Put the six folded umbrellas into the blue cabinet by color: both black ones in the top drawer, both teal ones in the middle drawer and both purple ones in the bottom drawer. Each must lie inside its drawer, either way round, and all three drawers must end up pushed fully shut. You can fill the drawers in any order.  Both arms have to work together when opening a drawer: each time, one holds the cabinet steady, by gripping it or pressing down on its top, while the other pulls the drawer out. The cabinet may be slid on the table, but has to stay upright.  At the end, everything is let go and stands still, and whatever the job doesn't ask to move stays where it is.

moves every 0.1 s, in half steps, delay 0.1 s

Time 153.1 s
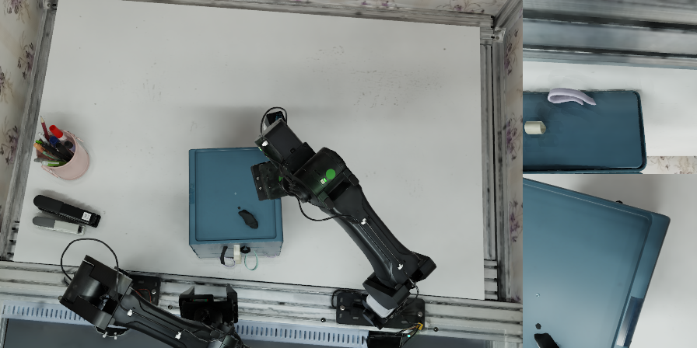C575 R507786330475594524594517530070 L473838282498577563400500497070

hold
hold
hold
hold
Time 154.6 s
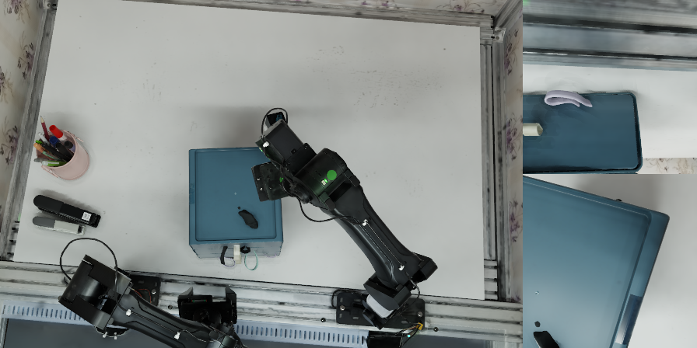C575 R507786330475594524594517530070 L472838281497578562400499497070

done
